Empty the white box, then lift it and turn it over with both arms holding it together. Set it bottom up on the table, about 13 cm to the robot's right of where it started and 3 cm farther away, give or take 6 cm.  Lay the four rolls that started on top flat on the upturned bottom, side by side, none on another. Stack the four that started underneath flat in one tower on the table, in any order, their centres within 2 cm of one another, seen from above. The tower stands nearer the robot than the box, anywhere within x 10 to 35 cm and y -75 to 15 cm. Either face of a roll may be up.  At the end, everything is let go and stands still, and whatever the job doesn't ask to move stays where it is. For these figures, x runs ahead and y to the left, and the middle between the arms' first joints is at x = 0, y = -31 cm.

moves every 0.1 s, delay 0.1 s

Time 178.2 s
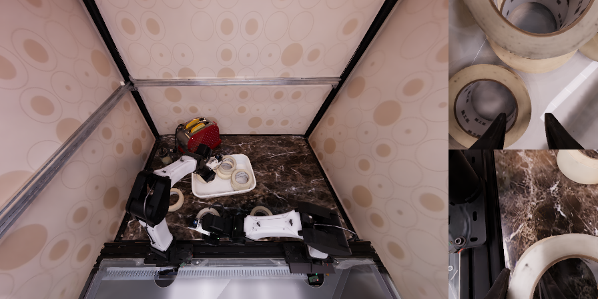C550 R476686283437577511516499599029 L483685354525595520565499424045

R504524496500501497517 L506530508
R505521496500501497514 L502520505
R507522496499501496500 L499514501
R510498497499502494500 L497510498
R512473498499502494500 L496510495498499502500
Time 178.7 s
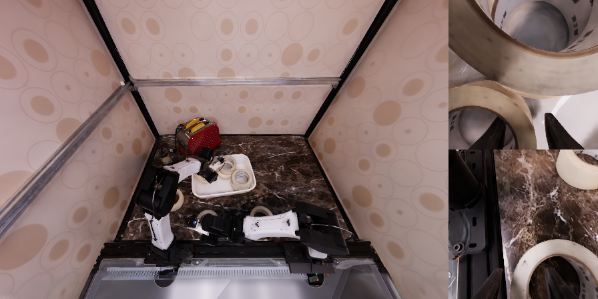C550 R474686283435575512516499599044 L486692357526594522565500424045

R527466517498507493500 L496510494498499503500
R537460538498513495500 L495510494497499503500
R550475555497518494500 L496509494498499503464
R559494565495520491500 L496506496498499502464
R562506561494520489500 L498504497499499501482
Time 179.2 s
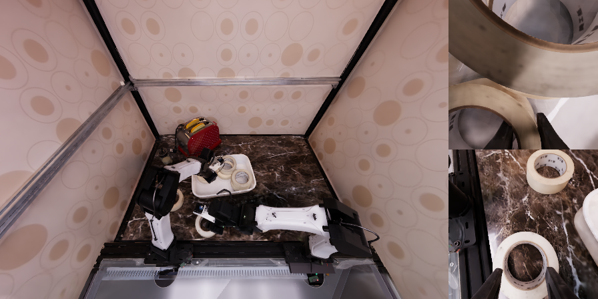C550 R483671295437575519528499596044 L485694356524594522566500425026

R563510555493518488500 L498503497499500501486
R558507554492518489500 L498479497499500501486
R553504555492518491500 L498456497499500501486
R545499559492518492500 L498433498
R537494562493518493500 L501412504
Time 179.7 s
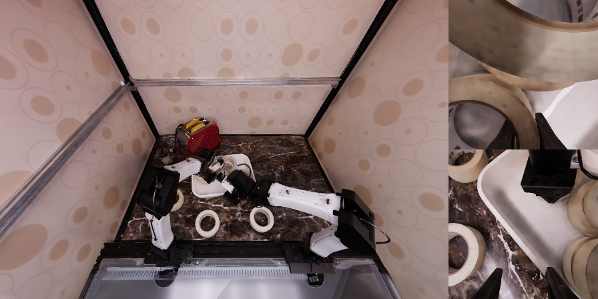C550 R504670324452581533557500582044 L484692354522596517566498425024

R528496564492518493500 L488414502506490498490
R525504564490519491500 L472429493505480498490
R522508564489520490500 L454462483501470499490
R520509565489522491500 L444485482500463500490
R520523559489522491500 L440500483500459500490
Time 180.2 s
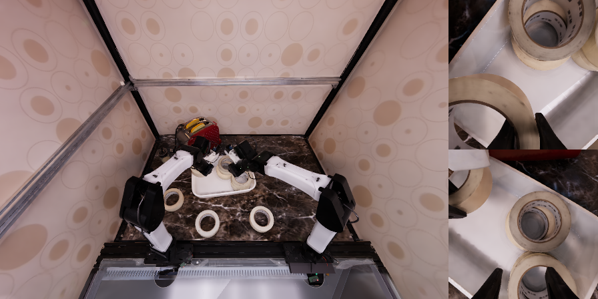C550 R511662357464583542577500564044 L478671353520595524578499437024

R520539552489522491500 L442501488502458500490
R518541527489515491500 L446495495507458500490
R514534507491509493500 L446492500510458500490
R511520495493505494500 L461490503509469500490
R506511494496503496500 L476489506507481500490
